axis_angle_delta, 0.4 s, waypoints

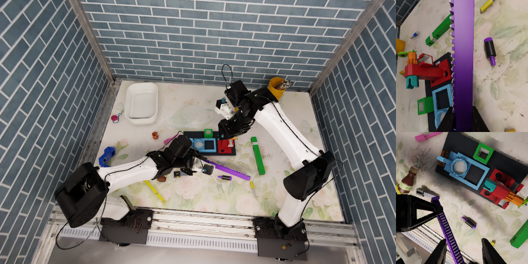R 295 -59 219, 1 29 -96, 52 -82 -24, 41. L 230 18 105, 31 -69 -66, -81 17 -56, 20. Camera -107 35 911, 51 2 -86, 7 -100 2

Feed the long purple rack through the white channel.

right position: -0.4 -0.2 0.0; rotation: -0.81 0.37 -0.46 2.7; gripper: 4.2
left position: 4.2 -2.7 4.5; rotation: -0.64 -0.68 -0.36 25.4; gripper: 1.3
